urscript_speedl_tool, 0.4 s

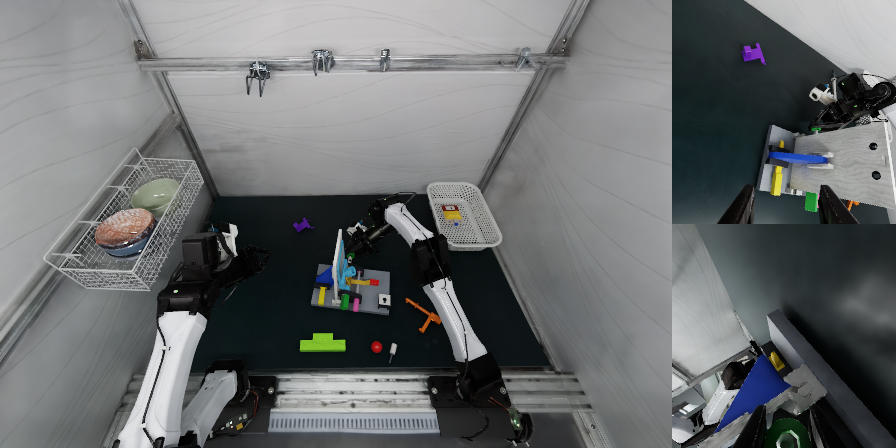R 39 797 534, -78 46 -42, 55 83 -11, 26. L -204 606 398, 41 57 72, 79 -62 4, 43. Camera 862, -1 76 65, 100 1 0

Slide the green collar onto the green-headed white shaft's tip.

speedl(in_tool([-0.001, -0.003, 0.000, -0.10, 0.17, -0.03]), a=5) # right
rq_move(254) # right
speedl(in_tool([0.000, 0.000, 0.000, 0.00, 0.00, 0.00]), a=5) # left
rq_move(137) # left
